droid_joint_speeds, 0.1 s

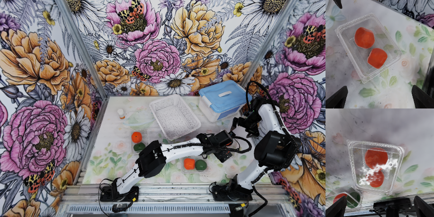R joints -20 103 92 -85 -6 4, 292 -390 162, -5 13 -99, -43 -90 -10, 94. L joints -70 130 114 -33 -1 -9, 201 -261 140, 25 -61 -76, -89 -46 8, 93. Camera -120 74 891, 64 0 -77, 0 -100 0

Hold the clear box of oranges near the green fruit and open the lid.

[-0.06, 0.17, 0.11, -0.05, -0.01, 0.55, 0.00, 0.00, 0.27, 0.40, -0.26, -0.08, 0.08, 0.00]
